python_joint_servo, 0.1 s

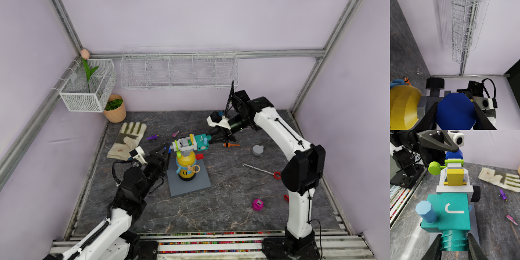R joints 23 118 118 -74 -57 -73, 348 -4 265, -19 84 -51, 97 23 2, 33. L joints -22 51 18 35 4 -90, 302 162 261, 89 -46 2, -2 2 100, 38. Camera -110 67 878, 63 -2 -77, -2 -100 0
right.servo_j([0.401, 2.066, 2.067, -1.298, -1.003, -1.277])
right.gripper.move(0.033)
left.servo_j([-0.387, 0.882, 0.307, 0.612, 0.066, -1.564])
left.gripper.move(0.038)

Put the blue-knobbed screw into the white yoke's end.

right.servo_j([0.409, 2.067, 2.059, -1.279, -1.011, -1.275])
right.gripper.move(0.000)
left.servo_j([-0.416, 0.905, 0.310, 0.639, 0.034, -1.564])
left.gripper.move(0.000)
